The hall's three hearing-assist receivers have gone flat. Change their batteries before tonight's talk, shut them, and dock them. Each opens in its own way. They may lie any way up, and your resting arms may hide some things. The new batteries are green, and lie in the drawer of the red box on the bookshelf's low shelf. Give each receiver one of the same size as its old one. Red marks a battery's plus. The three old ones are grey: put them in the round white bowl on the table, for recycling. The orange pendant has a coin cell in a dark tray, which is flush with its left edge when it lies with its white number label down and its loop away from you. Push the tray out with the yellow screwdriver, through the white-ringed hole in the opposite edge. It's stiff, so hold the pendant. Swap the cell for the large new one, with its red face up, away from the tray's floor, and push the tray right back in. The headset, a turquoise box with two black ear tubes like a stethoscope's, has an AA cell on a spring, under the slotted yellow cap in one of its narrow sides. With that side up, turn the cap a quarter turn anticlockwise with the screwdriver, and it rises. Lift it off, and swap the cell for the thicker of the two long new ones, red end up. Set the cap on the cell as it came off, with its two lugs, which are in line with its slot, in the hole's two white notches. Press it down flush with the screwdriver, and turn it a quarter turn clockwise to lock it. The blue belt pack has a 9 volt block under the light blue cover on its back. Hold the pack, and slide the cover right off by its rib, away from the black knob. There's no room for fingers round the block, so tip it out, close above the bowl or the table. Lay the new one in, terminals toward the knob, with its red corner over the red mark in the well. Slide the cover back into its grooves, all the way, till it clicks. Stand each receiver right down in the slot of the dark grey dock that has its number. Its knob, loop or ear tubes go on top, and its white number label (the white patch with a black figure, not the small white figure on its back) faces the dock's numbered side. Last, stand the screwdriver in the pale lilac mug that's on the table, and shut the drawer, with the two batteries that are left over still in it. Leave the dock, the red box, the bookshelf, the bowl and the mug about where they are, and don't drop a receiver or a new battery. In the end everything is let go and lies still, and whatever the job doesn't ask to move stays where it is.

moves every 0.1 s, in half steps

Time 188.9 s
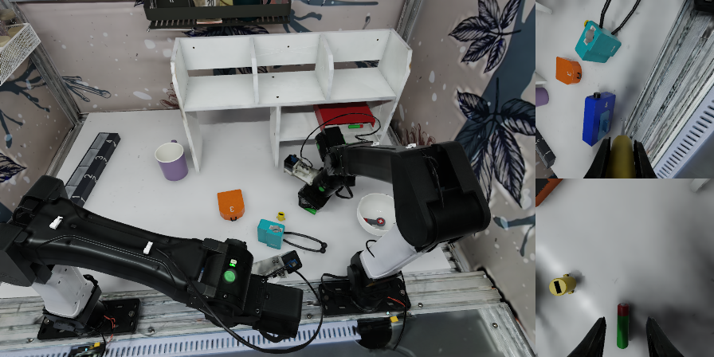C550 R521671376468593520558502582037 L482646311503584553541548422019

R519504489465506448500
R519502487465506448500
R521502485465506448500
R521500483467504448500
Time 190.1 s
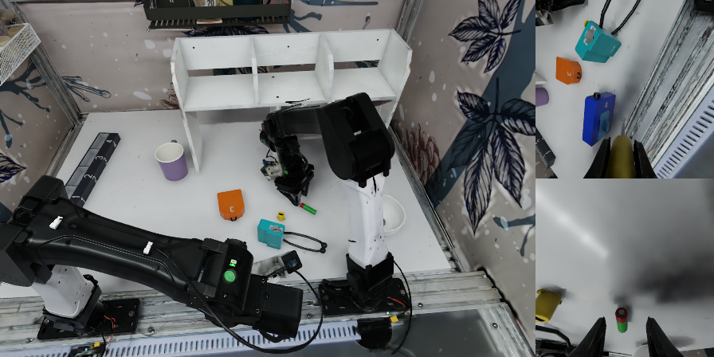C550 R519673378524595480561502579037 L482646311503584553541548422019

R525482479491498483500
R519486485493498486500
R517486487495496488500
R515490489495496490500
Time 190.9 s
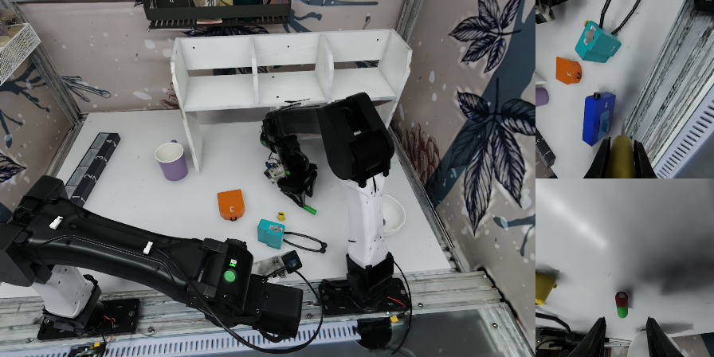C550 R522671375530592476560501580037 L482646311503584553541548422019

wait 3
R500510498496500498500
R502516494494500498500
R502520492492498496500
R502520492492498496500
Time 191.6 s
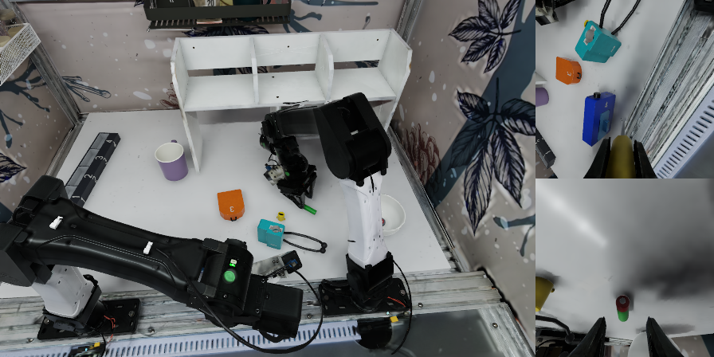C550 R522673375531592475560502580037 L482646311503584553541548422019

R502520492492498496500
R502518494494500498500
R502518496494500498500
R502520498494500498500
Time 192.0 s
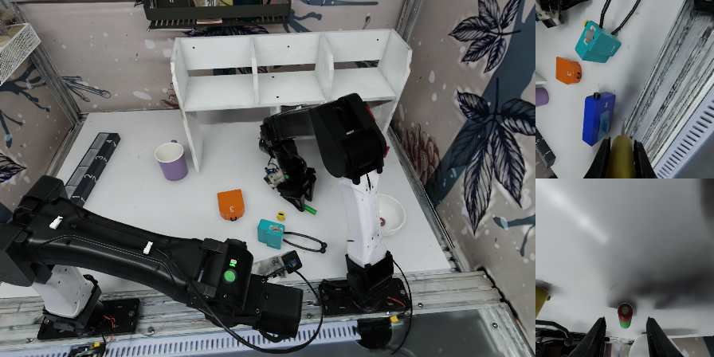C550 R522675374533590472560503580037 L482646311503584553541548422019

R500518498494500498500
R500514500
R500506502
R500504502500500500463
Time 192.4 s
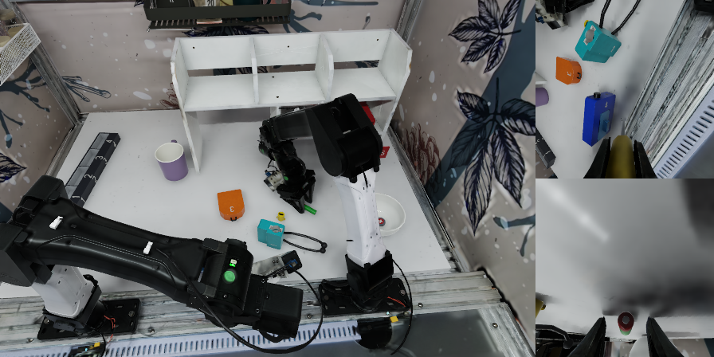C550 R522676374534589470560504580027 L482646311503584553541548422019

R500504500500500500463
R500504500498500500484
R500504500498500500488
R500504500498500500488
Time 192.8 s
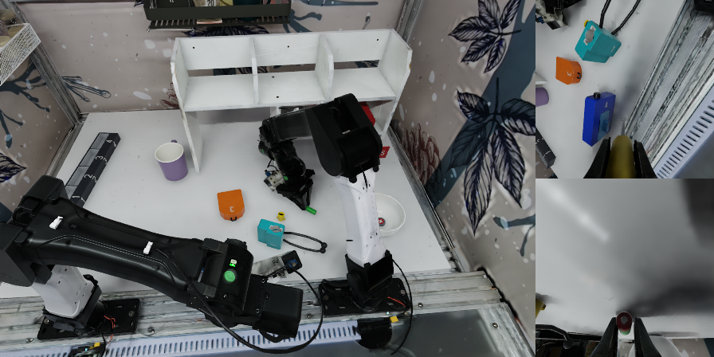C550 R522676374534589470560504580013 L482646311503584553541548422019

R500504500500500500488
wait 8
R500488500
R500474500
R500458498
R500444500
R498442494500498504490
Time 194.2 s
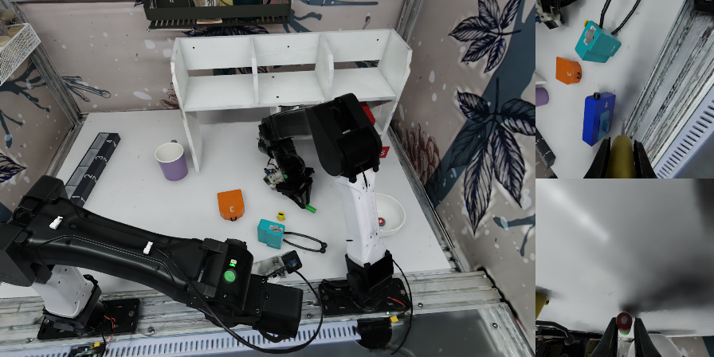C550 R522675375534589470560504580013 L482646311503584553541548422019

R497444488502498508490
R490436471507492522490
R480422461512486537490
R471416452515482547490
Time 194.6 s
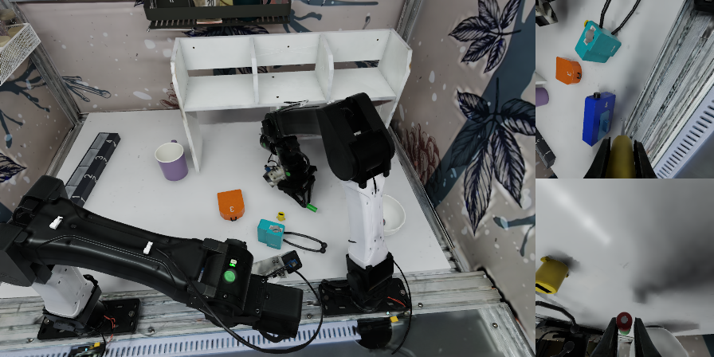C550 R521668371528592474557506582013 L482646311503584553541548422019

R460418458517480553490
R456428458517480555490
R456434458515480555490
R454434455517480557490
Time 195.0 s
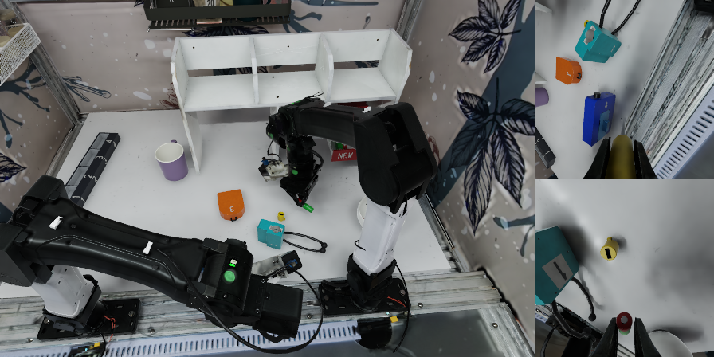C550 R518660365509598482549511586013 L482646311503584553541548422019

R452432457517478557490
R452430457519478557490
R450430457519478559490
R452434457519478559490
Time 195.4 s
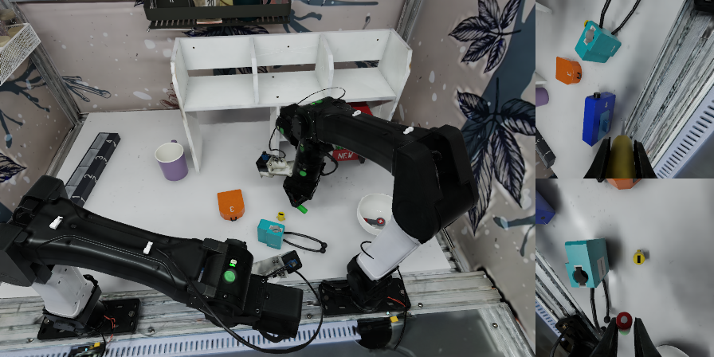C550 R512650358483598491537515592013 L482646311503584553541548422019

R454436459519478559490
R458448468519478559490
R459460474519478561490
R465470482517480559490
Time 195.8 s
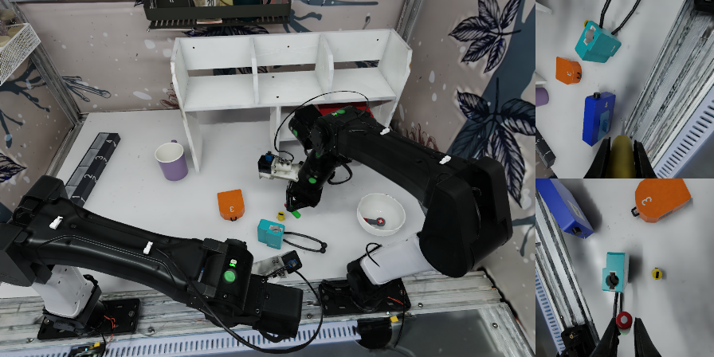C550 R508646352461592494526517595013 L482646311503584553541548422019

R467474488519480559490
R466472494521480555490
R466472496521480553490
R468470498523482549490
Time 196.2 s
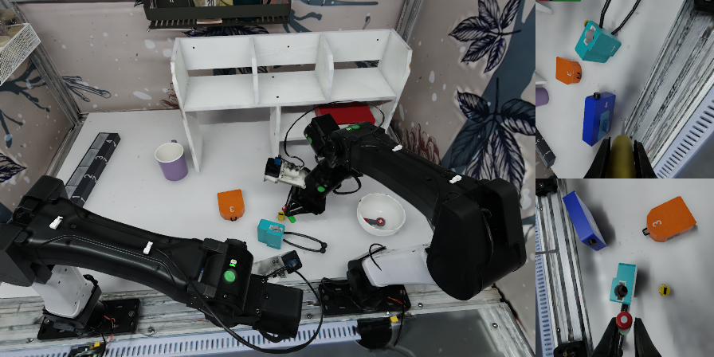C550 R506647350444582495516517597013 L482646311503584553541548422019

R470470498521482547490
R472468496521484547490
R474468497521484547490
R474468495523484547490
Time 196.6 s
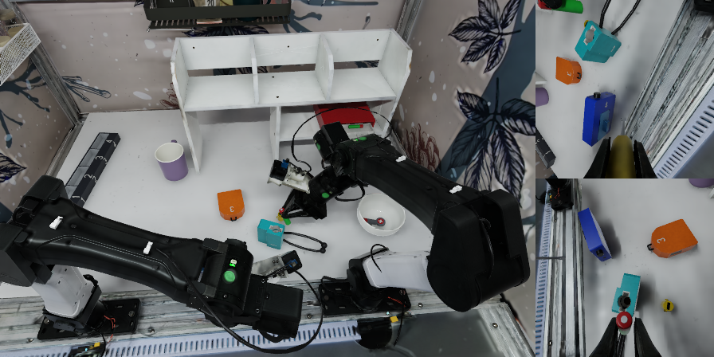C550 R504647349431573495509516598013 L482646311503584553541548422019

R474468495524484545490
R476466495524484545490
R476466497524484545490
R478468497524486545490
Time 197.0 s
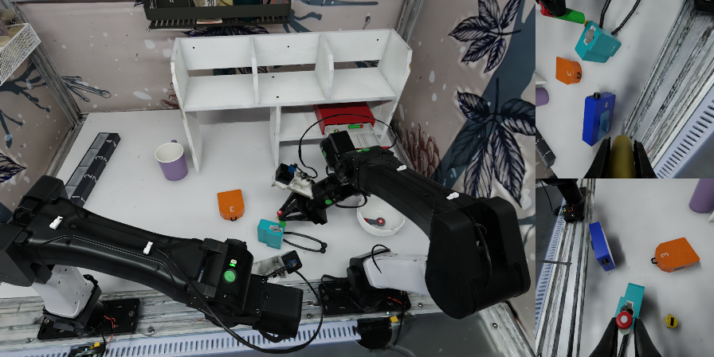C550 R503648348421561494502512599013 L482646311503584553541548422019

R480470495524486543490
R482476497522488537490
R484478499520490531490
R488478501517492525490
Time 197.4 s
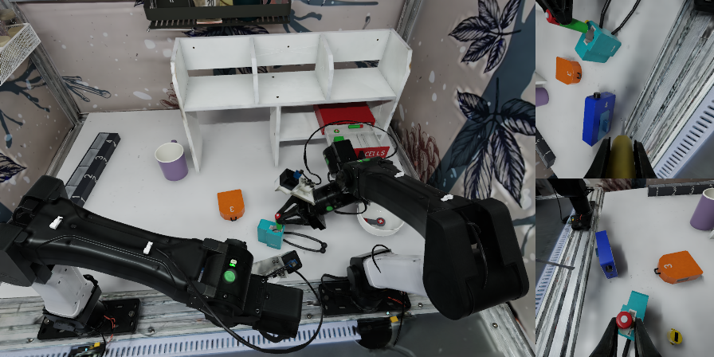C550 R501649347415553493497508600013 L482646311503584553541548422019

R490482503515494521490
R492486504513496517490
R494492502511496515490
R494494502511496513490
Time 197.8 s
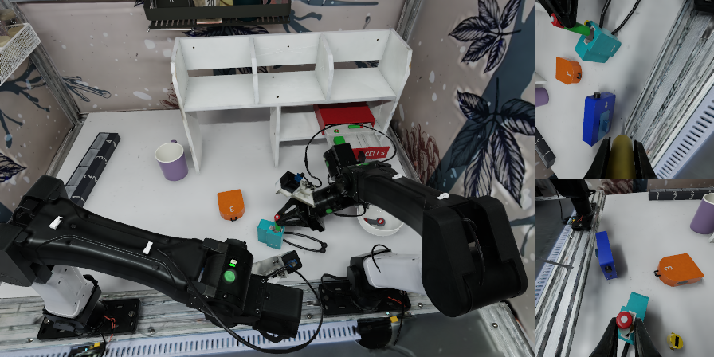C550 R501650347414550493496506600013 L482646311503584553541548422019

R494488504509498513490
R494484504509498513490
R494478504509498513490
R494478502509498513490
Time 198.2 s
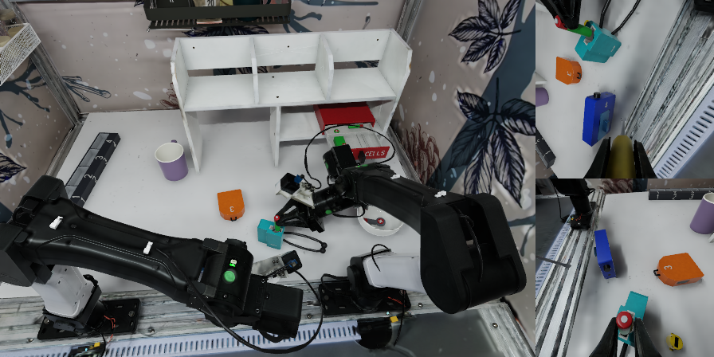C550 R501651347414550494496505600013 L482646311503584553541548422019

R494478500507498512490
R494478500507498512490
R496480500507498510490
R498484500506498508490
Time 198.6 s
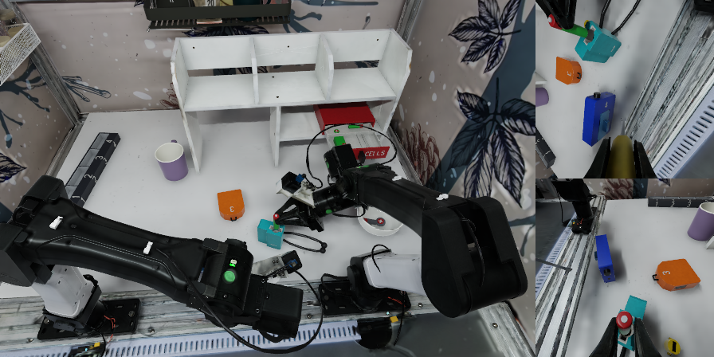C550 R500649347412547494495503600013 L482646311503584553541548422019

R500492500
hold
hold
hold
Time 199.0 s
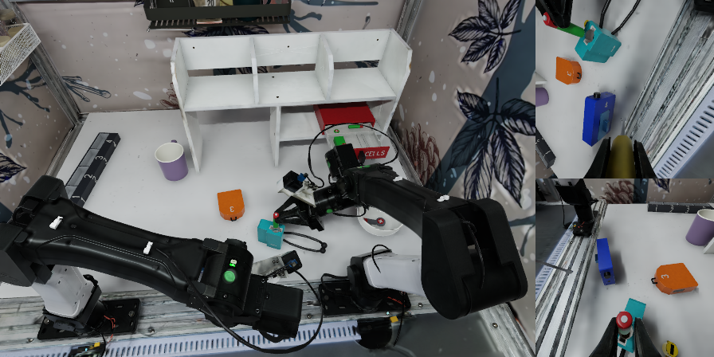C550 R500648347411545494494501600013 L482646311503584553541548422019

hold
hold
R500504502496502498490
R500506502494502498490
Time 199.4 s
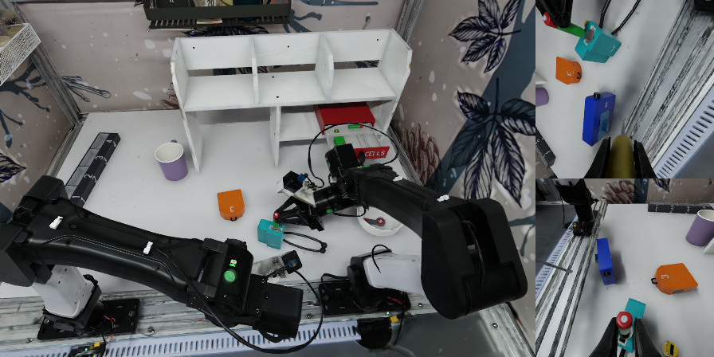C550 R500648347411545494494501600013 L482646311503584553541548422019

R500508504494502498490
R500508504492502498490
R500510506492502496490
R500510506492502496490
